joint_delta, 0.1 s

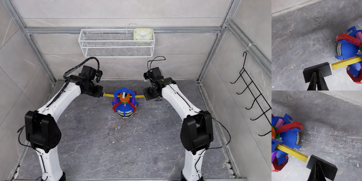R joints 20 110 99 -48 0 -2, 458 -144 175, 48 17 -86, 36 -93 1, 0. L joints -17 113 105 -51 0 4, 477 162 174, 47 -16 -87, -34 -94 -2, 0. Camera -120 -51 885, 65 -1 -76, -2 -100 0

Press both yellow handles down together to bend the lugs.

R496499478500515499500 L502502483501489502500
